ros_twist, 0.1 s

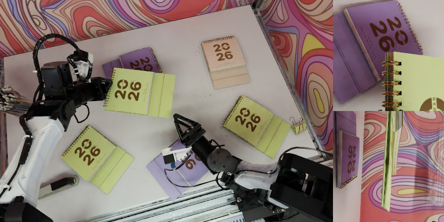R 293 -73 136, 91 42 -4, 2 5 100, 64. L 471 117 147, 47 -58 -67, -34 -82 46, 15. Camera 142 4 790, 28 -7 -96, -25 -97 0

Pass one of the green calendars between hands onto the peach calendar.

right_twist: {linear: {x: 0.000, y: 0.000, z: 0.000}, angular: {x: 0.00, y: 0.00, z: 0.00}}
right_gripper: {position: 0.063}
left_twist: {linear: {x: -0.002, y: -0.001, z: -0.005}, angular: {x: 0.00, y: 0.00, z: 0.00}}
left_gripper: {position: 0.000}
